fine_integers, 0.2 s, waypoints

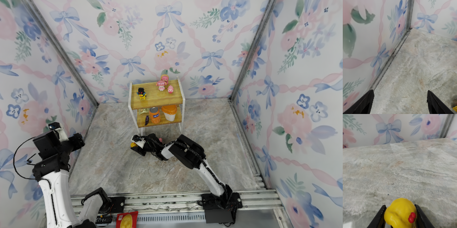R 321 191 46, 26 92 -28, 96 -28 -1, 37. L 252 433 280, 75 34 -57, 42 -91 0, 77. Camera -100 -71 892, 62 1 -78, -3 -100 -3
32114,19110,4637,-16475,-12332,-12279,3699,25202,43281,28016,-25619,-5670,-13399,7688

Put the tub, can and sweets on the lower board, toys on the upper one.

32879,17686,12893,-16876,-11973,-12612,3202,25200,43282,28028,-25635,-5678,-13393,7662
